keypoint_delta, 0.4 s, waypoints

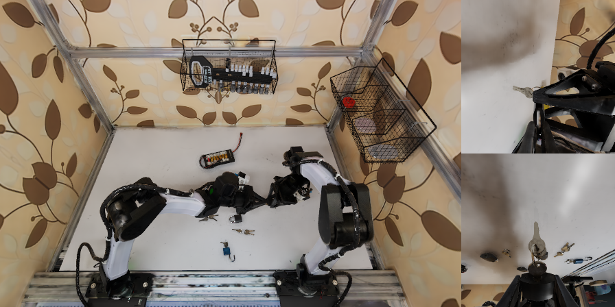R 147 800 416, -46 88 -8, 14 -2 -99, 31. L 111 791 411, 90 42 12, 41 -91 7, 4. Camera 892, -1 78 63, 100 1 0

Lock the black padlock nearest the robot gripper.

R502499503504498473495500534 L491498501500500502504492502
